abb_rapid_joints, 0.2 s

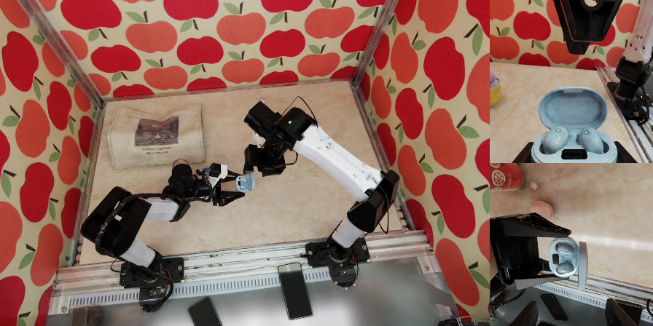R joints 42 92 98 -83 -17 45, 205 -52 235, -2 36 -93, -3 -93 -36, 55. L joints -34 92 24 60 56 0, 203 -4 152, -1 -100 -7, -99 0 10, 59. Camera -164 3 977, 48 -3 -88, -10 -99 -2
T_ROB_R: MoveAbsJ [42.3,92.1,98.3,-83.0,-16.7,45.4], vmax, fine, tool0;
T_ROB_R: g_MoveTo 55.2;
T_ROB_L: MoveAbsJ [-33.7,91.6,23.9,60.4,56.5,0.2], vmax, fine, tool0;
T_ROB_L: g_MoveTo 59.4;

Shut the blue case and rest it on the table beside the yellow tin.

T_ROB_R: MoveAbsJ [42.8,92.2,97.6,-78.0,-13.4,44.5], vmax, fine, tool0;
T_ROB_R: g_MoveTo 55.7;
T_ROB_L: MoveAbsJ [-33.1,92.0,24.9,62.5,54.7,-0.6], vmax, fine, tool0;
T_ROB_L: g_MoveTo 44.8;
